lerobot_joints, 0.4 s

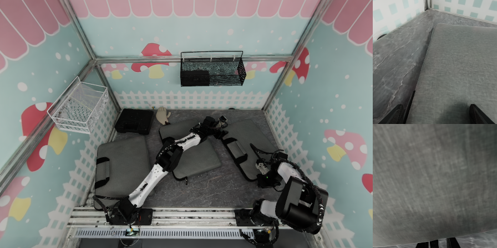R joints -29 76 34 -49 -4 -34, 156 -375 17, 1 6 -100, 11 -99 -6, 18. L joints -41 160 133 4 18 9, 516 -210 53, 46 -80 -39, -87 -50 -1, 68. Camera -124 34 883, 63 1 -77, 1 -100 0
{"right_j1.pos": -28.7, "right_j2.pos": 75.6, "right_j3.pos": 33.9, "right_j4.pos": -49.3, "right_j5.pos": -3.9, "right_j6.pos": -33.8, "right_grip.pos": 20, "left_j1.pos": -41.3, "left_j2.pos": 160.5, "left_j3.pos": 132.6, "left_j4.pos": 3.5, "left_j5.pos": 18.2, "left_j6.pos": 8.9, "left_grip.pos": 74}

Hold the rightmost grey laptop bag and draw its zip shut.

{"right_j1.pos": -29.4, "right_j2.pos": 72.2, "right_j3.pos": 39.4, "right_j4.pos": -55.9, "right_j5.pos": -2.1, "right_j6.pos": -34.1, "right_grip.pos": 53, "left_j1.pos": -41.3, "left_j2.pos": 158.3, "left_j3.pos": 135.5, "left_j4.pos": -7.5, "left_j5.pos": 17.4, "left_j6.pos": 9.5, "left_grip.pos": 75}
